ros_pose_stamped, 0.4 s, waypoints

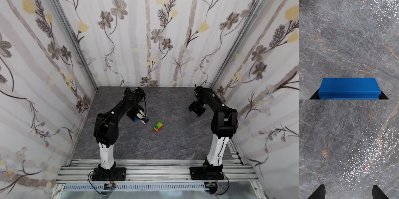R 395 -302 86, -1 0 -100, -76 -65 1, 59. L 342 151 126, 1 0 -100, -74 67 -1, 63. Camera -125 67 899, 63 -2 -77, -1 -100 1
right_pose: {position: {x: 0.3953, y: -0.3021, z: 0.0864}, orientation: {x: 0.907, y: -0.421, z: -0.005, w: 0.001}}
right_gripper: {position: 0.0593}
left_pose: {position: {x: 0.3423, y: 0.1511, z: 0.1257}, orientation: {x: -0.405, y: 0.914, z: -0.002, w: 0.006}}
left_gripper: {position: 0.0630}

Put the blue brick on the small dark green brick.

right_pose: {position: {x: 0.3953, y: -0.3020, z: 0.0866}, orientation: {x: 0.907, y: -0.421, z: -0.005, w: 0.001}}
right_gripper: {position: 0.0598}
left_pose: {position: {x: 0.3212, y: 0.0081, z: 0.1275}, orientation: {x: -0.368, y: 0.930, z: 0.008, w: -0.003}}
left_gripper: {position: 0.0517}
